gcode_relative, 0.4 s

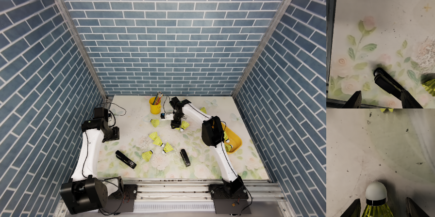R 436 -20 33, 5 22 -97, 99 -12 2, 57. L 247 348 189, 30 5 -95, 17 -99 0, 52. Camera -122 62 883, 64 0 -77, 0 -100 0

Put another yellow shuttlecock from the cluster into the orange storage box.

T1 G91 G1 X-0.8 Y-0.4 Z-1.6 A0.1 B0.1 C0.3 S58.0
T2 G91 G1 X0.0 Y0.0 Z0.0 A0.0 B0.0 C0.0 S52.6
